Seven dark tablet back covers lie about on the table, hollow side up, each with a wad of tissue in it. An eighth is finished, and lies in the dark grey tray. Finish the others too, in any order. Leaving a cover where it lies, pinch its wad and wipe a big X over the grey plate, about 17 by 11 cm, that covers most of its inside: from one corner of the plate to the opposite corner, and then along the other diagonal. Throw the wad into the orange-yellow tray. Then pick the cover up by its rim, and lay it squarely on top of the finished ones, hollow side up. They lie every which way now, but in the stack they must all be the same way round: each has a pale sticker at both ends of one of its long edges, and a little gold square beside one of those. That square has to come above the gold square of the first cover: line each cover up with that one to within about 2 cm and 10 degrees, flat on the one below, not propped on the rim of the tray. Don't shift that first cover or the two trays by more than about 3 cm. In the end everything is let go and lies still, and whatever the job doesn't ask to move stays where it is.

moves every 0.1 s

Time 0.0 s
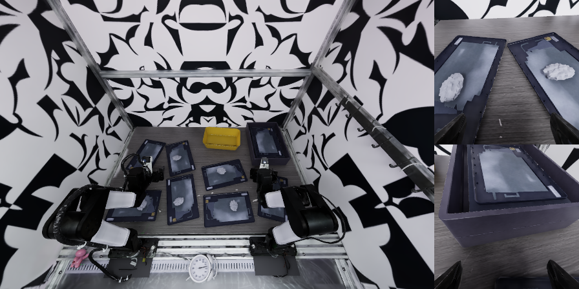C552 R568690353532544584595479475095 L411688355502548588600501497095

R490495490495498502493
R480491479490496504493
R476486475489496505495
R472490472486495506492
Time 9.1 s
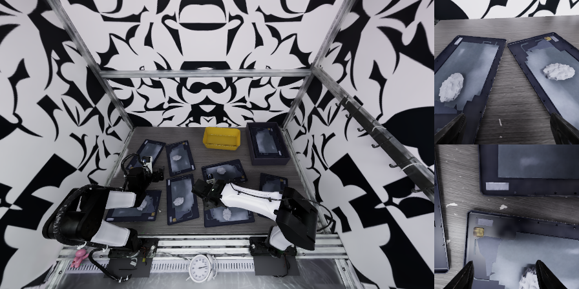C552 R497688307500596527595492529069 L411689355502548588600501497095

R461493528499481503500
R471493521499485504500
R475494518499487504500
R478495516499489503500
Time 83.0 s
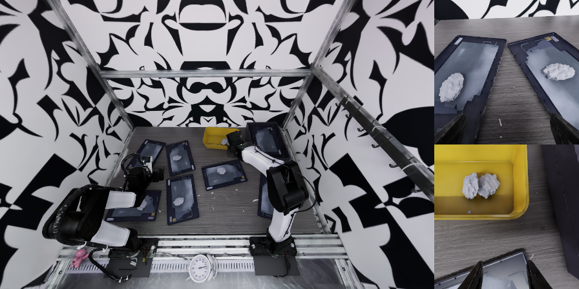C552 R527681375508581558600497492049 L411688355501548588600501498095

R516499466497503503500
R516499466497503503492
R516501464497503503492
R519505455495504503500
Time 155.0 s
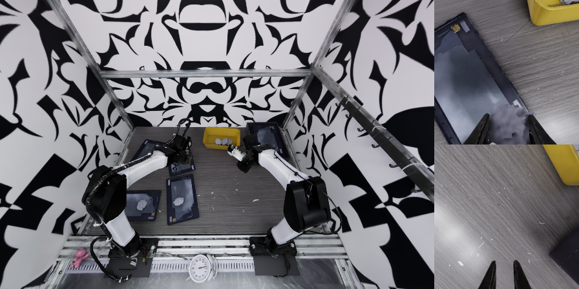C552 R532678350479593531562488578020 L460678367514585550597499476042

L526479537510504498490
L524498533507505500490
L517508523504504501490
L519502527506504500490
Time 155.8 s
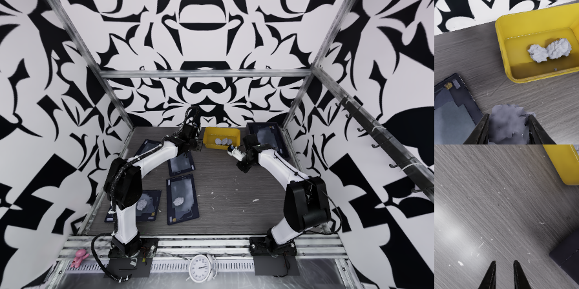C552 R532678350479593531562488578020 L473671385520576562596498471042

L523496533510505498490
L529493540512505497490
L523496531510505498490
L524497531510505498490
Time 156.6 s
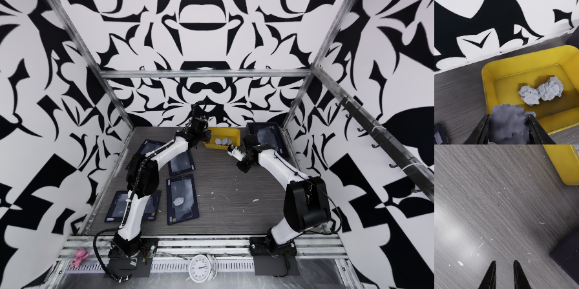C552 R532678350479593531562488578020 L485668404527563573594499466042

L518506521508505498490
L517506521508505497490
L516507518507505498490
L515505516506504498490
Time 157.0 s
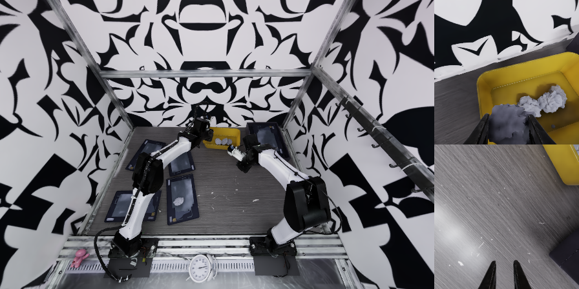C552 R532678350479593531562488578020 L488670409529559575594500465042

L514503514506504498490
L513502513506504498490
L513503512505504498490
L513505512505504498490
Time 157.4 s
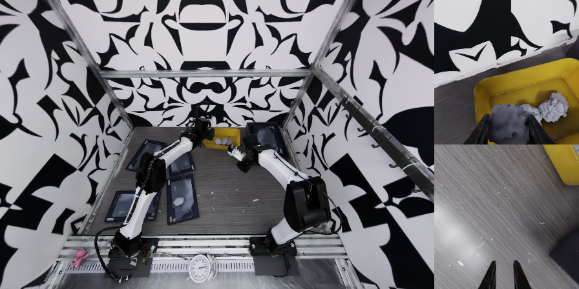C552 R532678350479593531562488578020 L491670412530556577593500464042

L512506510504504498490
L510505507504504499520
L509504505503504499520
L508502505503504499518
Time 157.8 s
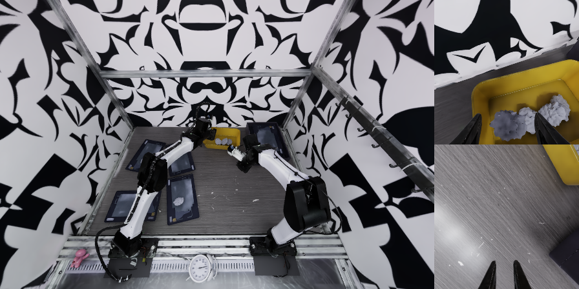C552 R532678350479593531562488578020 L491671413530555578593500464060

L508501504503504499500
L508502504503504499500
L506504503502504500500
L504503502
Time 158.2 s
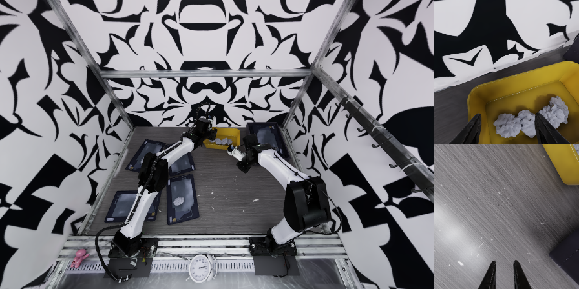C552 R532678350479593531562488578020 L493672414533553578592500461061

L502501501
L501498501
L500497501
L499497501
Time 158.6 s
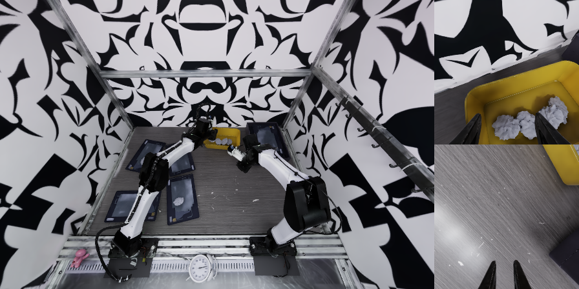C552 R532678350479593531562488578020 L494672414534553578592500460061

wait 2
L498501499
L498501499
L499501499
L499501499
L498501500
L499501500
L499501499
L490502487497502501500
L481503475495504502500
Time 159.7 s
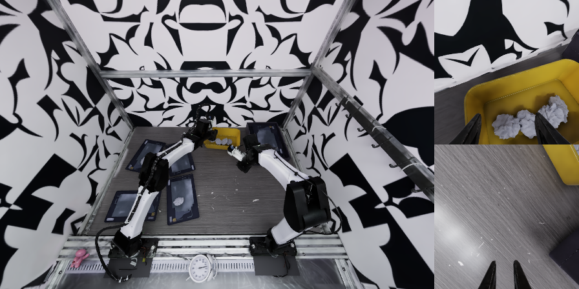C552 R532678350479593531562488578020 L493676412534556576591500459061

L475500464493507503500
L473479465497508501500
L473462469501509499500
L473463468501509499500
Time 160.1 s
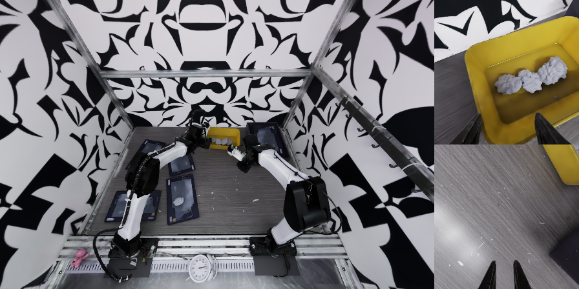C552 R532678350479593531562488578020 L484679400536565567588500453061

L474473466500510500500
L475482464498510501500
L475488463497511502500
L475489462496511503500
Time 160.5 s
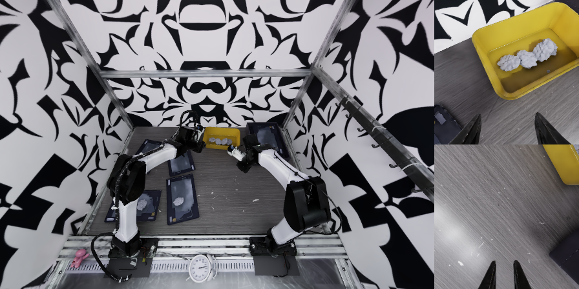C552 R532678350479593531562488578020 L476677390539568562585499447061

L474489460495511503500
L473490458495511504500
R487502506500503502500 L473493456494511504500
R473504511501506503500 L472496455494511504500
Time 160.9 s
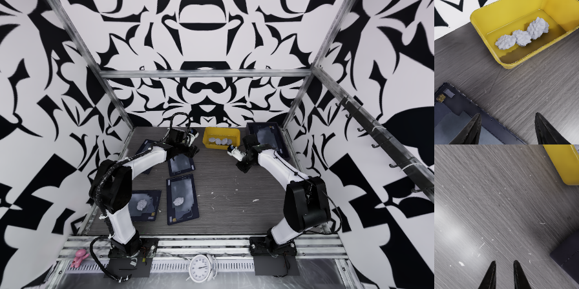C552 R532678350479593531562488578020 L468675379542572555580500440061

R462506517501509504500 L472498454493511505500
R458507524503511504500 L472499453493511505500
R460505530504514504500 L472499453493511505500
R461504531505515504500 L472500452492511505500
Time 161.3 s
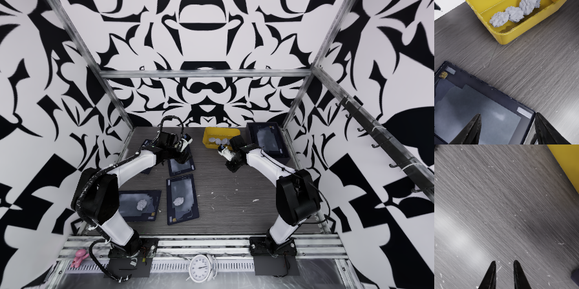C552 R517682352477592531567492574020 L458675366542577547574500433061

R461503532506515504500 L472501451492511506495
R460504532506515505500 L473503450492512506495
R461504532506515505500 L473504449491512506500
R460504532507516505500 L472505448491512506500
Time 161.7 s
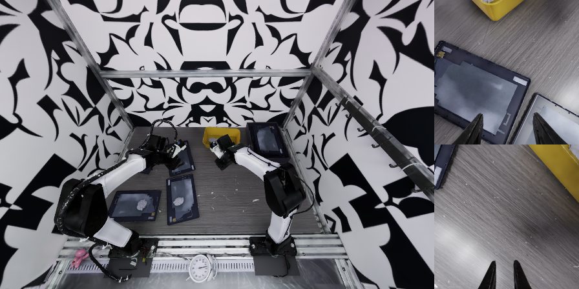C552 R504684358477591535575493566020 L449674355541582540568501427057

R459503532507516504500 L472505448491512506500
R459503531507515504500 L472506446491512506500
R459503532507515504500 L473506446491512506500
R460504531507515504500 L473506445490512505500
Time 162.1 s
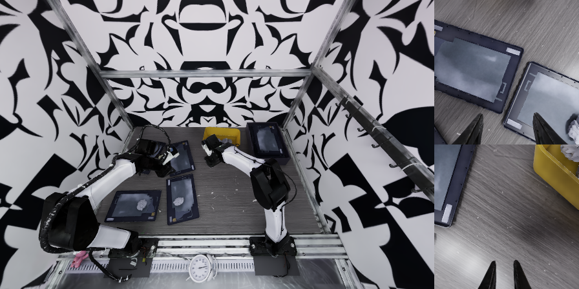C552 R492686362478589539580494559020 L440675345538586534563503422057

R460505531507515504500 L474507445490512505500
R460506530507515504500 L474507445490512505500
R460506529507515504500 L475507444490512506500
R464506528507515504500 L477507446490511505500
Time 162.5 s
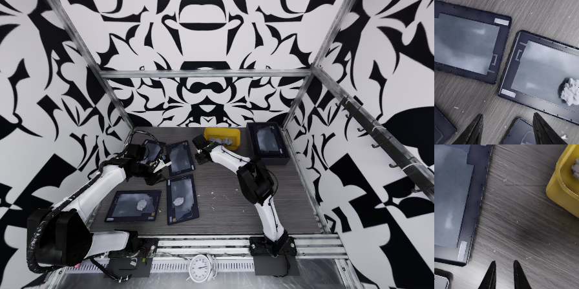C552 R478688369480587545586494550020 L431675333535590527556503417057

R475505522505512503500 L484507455490509504500
R481505519504511501500 L487507458491508503500
R485505517504510500500 L488508462491507503500
R485505517504510500500 L488508463491506503500
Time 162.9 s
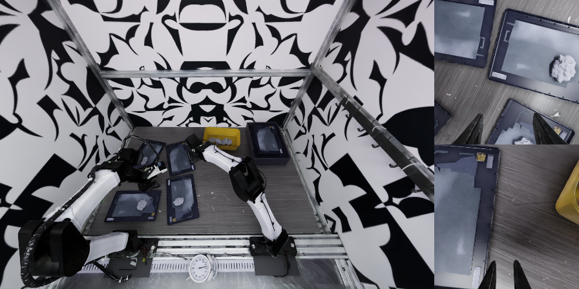C552 R469688374481584550591496542020 L426675324532592521549503413057

R487507513503508500500 L489506466492505503500
R489508511503507499500 L491506469492505502500
R492507511503506499500 L492507471492504502500
R493506511503506499500 L493507473493503502500
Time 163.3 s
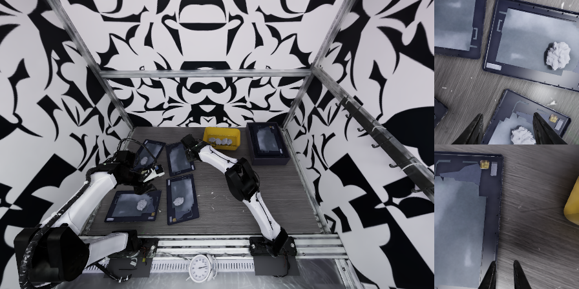C552 R465689375482584552592496538020 L423676320531593519545503411057

R494506511503506499500 L494507473493503502500
R493506511503506499500 L493506474493502502500
R493506510503505499500 L493505475493502502500
R496506508502504499500 L495506477492501501500
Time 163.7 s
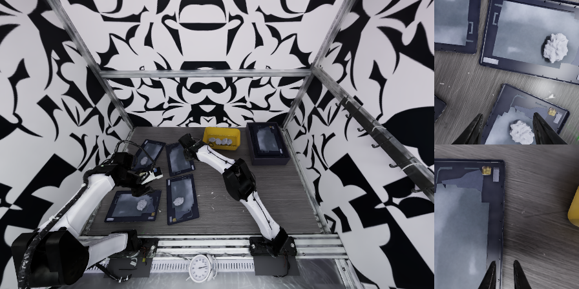C552 R462689376483583553593496536020 L421676318530594518544504410057

R499506507502504499500 L498506479492501500500
R501506507502503499500 L499506480493501500500
R501505508503503499500 L500506481493500500500
R500505508503503499500 L500506482493500500500
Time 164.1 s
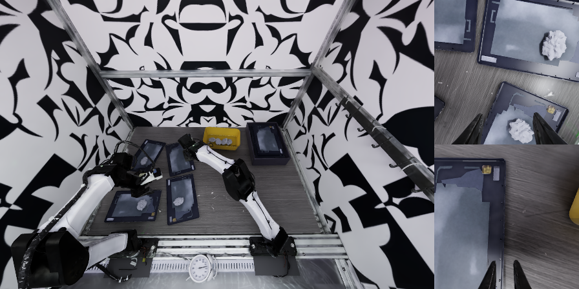C552 R462690376484583553594496535020 L421676317529594517542503410057

R500505508503503499500 L500505482493500500500
R500504507502502499500 L500504485494500500500
R499502506 L500502490496500500500
R499498505 L500502494
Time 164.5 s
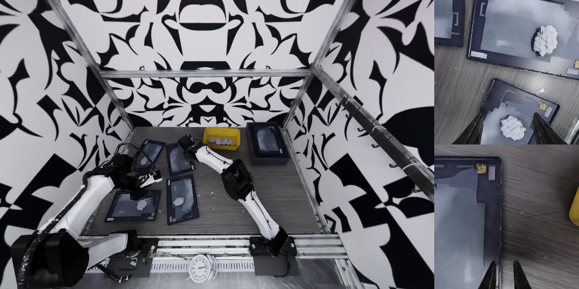C552 R462692378486583554594494533020 L421677313529595512542498409057

R499496503 L500501497
R499497501
R499498501
hold
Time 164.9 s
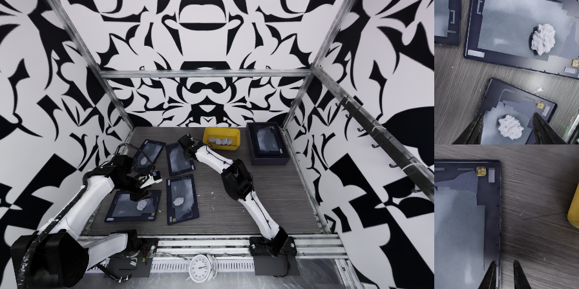C552 R462691378486583555594494533020 L421677312529595511542497409057

hold
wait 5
R498509499
R497515499
R496520498
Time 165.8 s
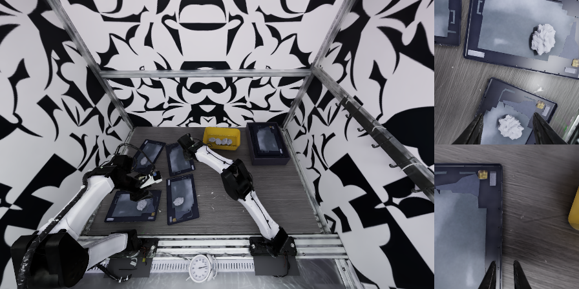C552 R462692379485582555594495533020 L421677312529595511542498409057

R497522497
R498522495
R498521494
R499520495
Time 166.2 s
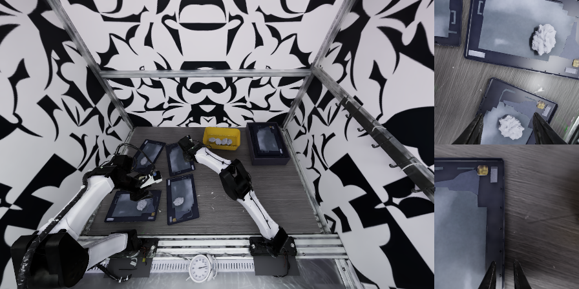C552 R460695379485582556594495533020 L421677313529595511542498409057

R499519495
R499520495
R500518495
R501515494
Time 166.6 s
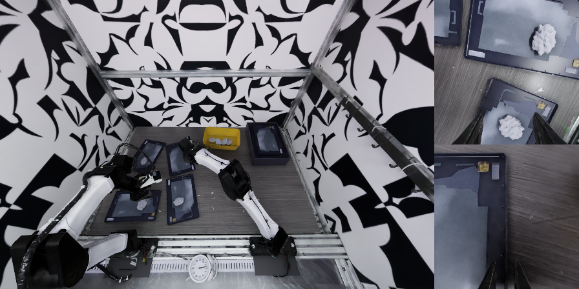C552 R460698379484582556594496533020 L421677313529595512542498409057

R502513494
R502511495
R502510495
R502510495
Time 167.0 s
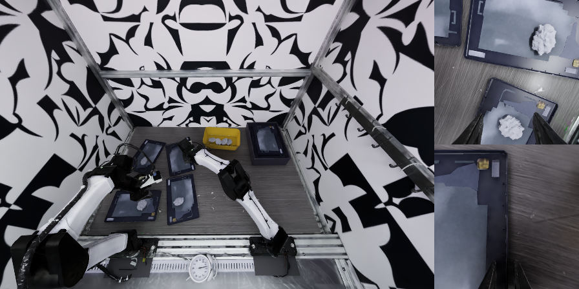C552 R460699378484582555594496533020 L421677313529595512542498409057

R502509495
R501505497
R501505497
R501505497
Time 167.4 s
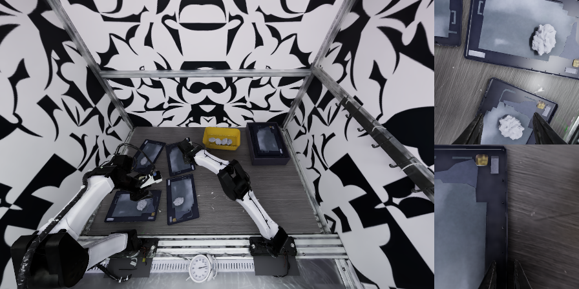C552 R460699378486582556594494533020 L421677313529595512542498409057

R501505497
R501505497
R501505497
R501505497
R501505497
R501505497
R501505497
R501505497
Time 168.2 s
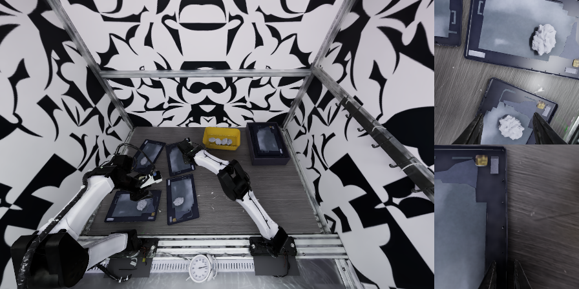C552 R460699378486581556594494532020 L421677313529595512542498409057

R501505497498500500480
R501504498498500500480
R504504498498500499492
R502505497
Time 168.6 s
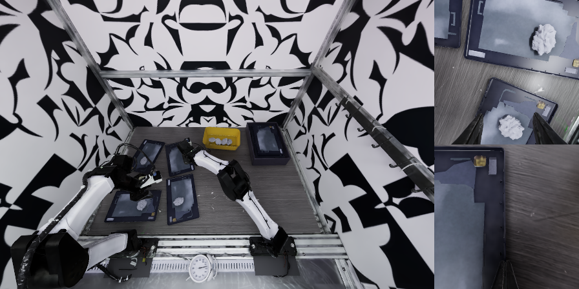C552 R460699378486581557595494532002 L421677313529595512542498409057

R502505497
R502504497
R502481497
R502457497
R504435498
R506417500
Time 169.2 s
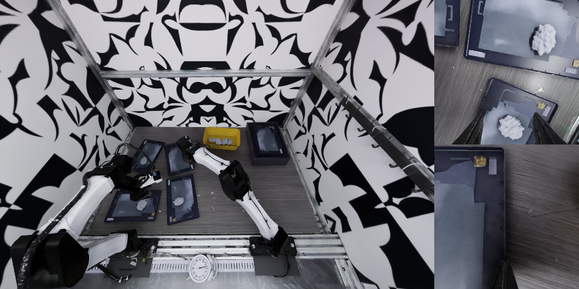C552 R460695377487584553594494533002 L421677313529595512542498409057

R505431504
R506457502
R508485499
R507493499
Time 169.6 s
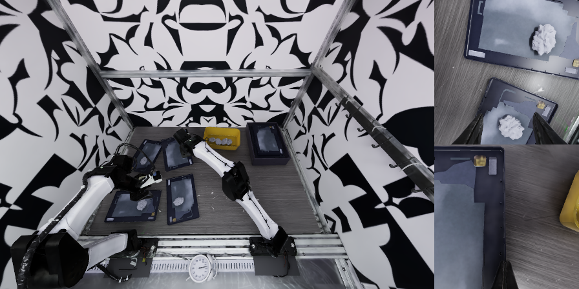C552 R460680376485583553594495534002 L421677313529595512542498409057

R503488503
R501484506504501501499
R500483506504501502499
R499483507505501502499
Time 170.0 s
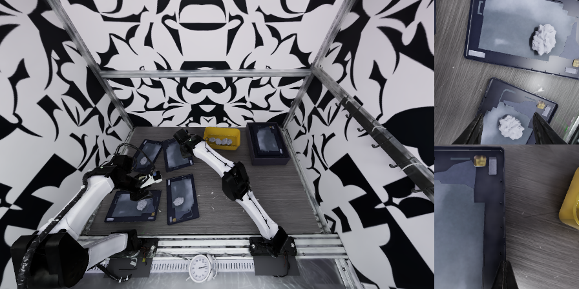C552 R460681376486584552594494534002 L421677313529595512542498409057

R499486506504501502499
R500489505503501501499
R500490504503501501499
R500493503
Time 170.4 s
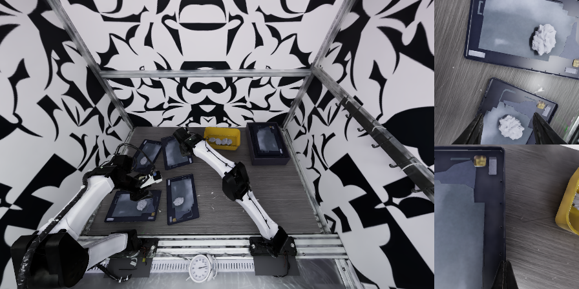C552 R460678377486583555594495533002 L421677313529595512542498409057

hold
hold
hold
hold
R514497502
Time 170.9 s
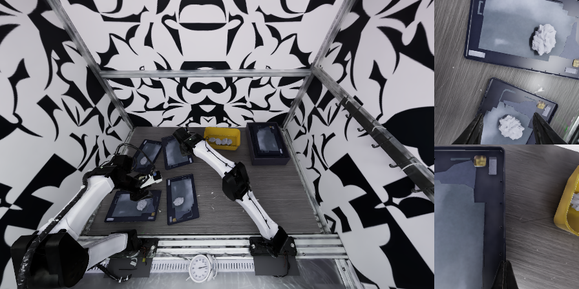C552 R460678377486582555594494533002 L421677313529595512542498409057

R529494503500502501499
R542489505
R531475509503502504499
R526463513506502507499
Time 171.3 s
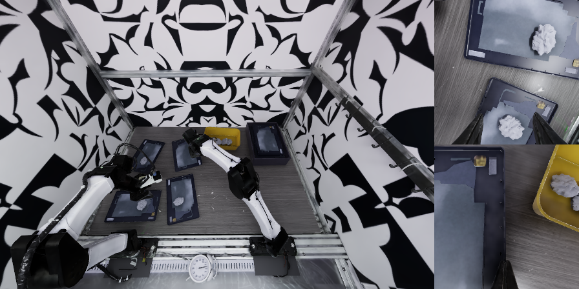C552 R474682378493585552595490529002 L421677313529595512542498409057

R525466510507501508499
R533476504504500506499
R524482501502499505499
R525482506503500505499
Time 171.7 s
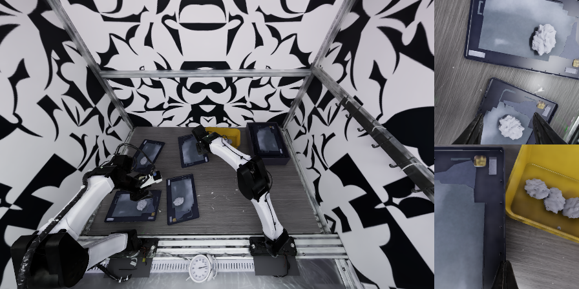C552 R484678380493584554596491526002 L421677313529595512542498409057

R529482507503500505499
R536483504502500504499
R527482503503500504499
R527481505504500505499
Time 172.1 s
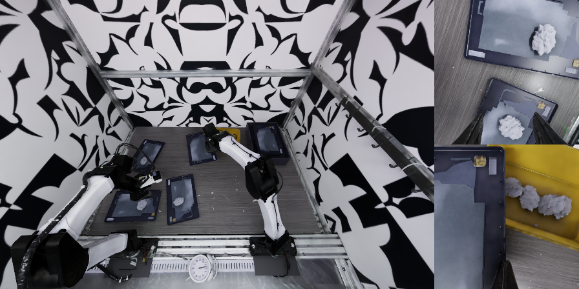C552 R497677382495584554597491523002 L421677313529595512542498409057

R528482504504499505499
R535484504502499504499
R525484503502499504499
R528484505503500504499
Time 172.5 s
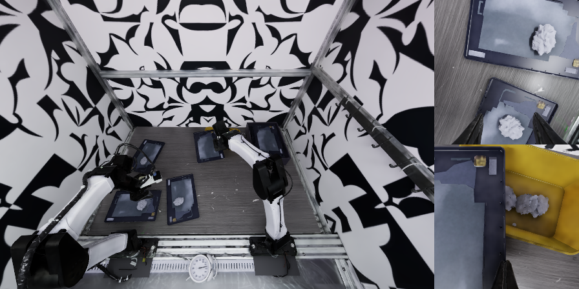C552 R506676384495584554597492521002 L421677313529595512542498409057

R529485503503499504499
R535487501502499504499
R525486501502499504499
R528485503503500504499
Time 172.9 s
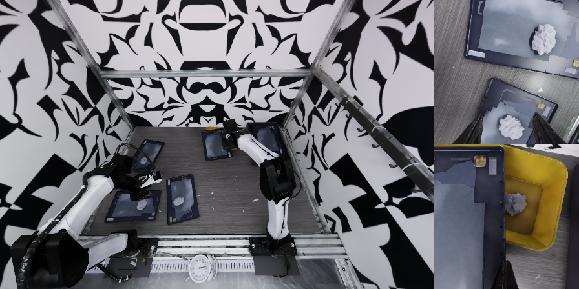C552 R520675386497584554598492517002 L421677313529595512542498409057

R528486503503499504499
R534488502502499504499
R526488501502499503499
R528487502503499503499
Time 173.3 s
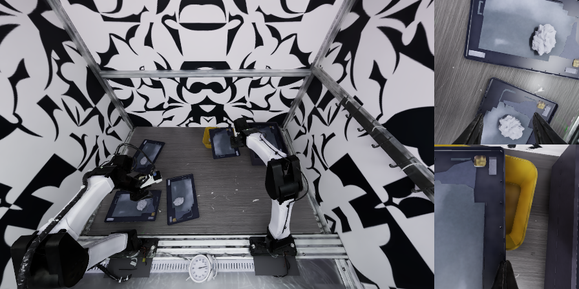C552 R530674387498584554599493515002 L421677313529595512542498409057

R529487502503499503499
R534487502503499504499
R524488501503498504499
R527488501503499503499
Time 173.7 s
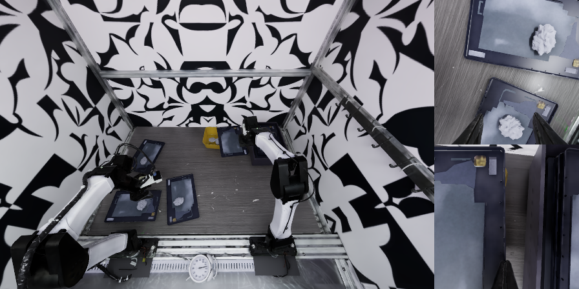C552 R542673389500584555599493512002 L421677313529595512542498409057

R527488501502498503499
R532488502502498503499
R523488501502498504499
R527487502503499503499
